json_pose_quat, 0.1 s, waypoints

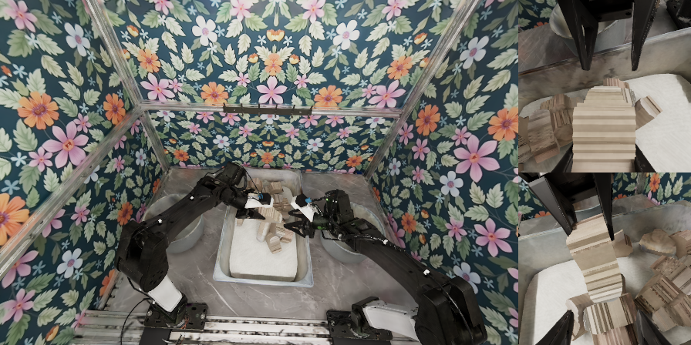R 274 -71 212, 27 85 -45, 94 -33 -7, 53. L 293 28 224, 1 -77 -64, -96 16 -21, 38. Camera -118 34 865, 69 2 -72, 4 -100 1
{"right": {"position": [0.274, -0.071, 0.212], "rotation": [0.327, -0.703, -0.479, -0.412], "gripper": 0.053}, "left": {"position": [0.293, 0.028, 0.224], "rotation": [0.252, 0.551, -0.720, 0.338], "gripper": 0.038}}

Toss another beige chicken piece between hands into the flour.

{"right": {"position": [0.276, -0.060, 0.219], "rotation": [0.323, -0.631, -0.536, -0.459], "gripper": 0.054}, "left": {"position": [0.293, 0.026, 0.221], "rotation": [0.266, 0.543, -0.718, 0.345], "gripper": 0.036}}
